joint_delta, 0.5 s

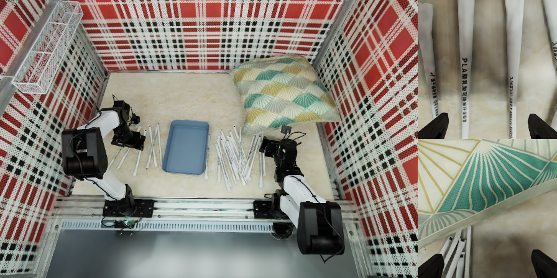R joints 1 52 5 19 3 7, 285 -310 74, 88 -4 -48, -10 -99 -9, 87. L joints 5 94 56 -53 0 15, 268 327 33, -2 1 -100, -19 -98 0, 82. Camera -186 -32 944, 48 1 -88, 1 -100 -1

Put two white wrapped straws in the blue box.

L500517480538503500501
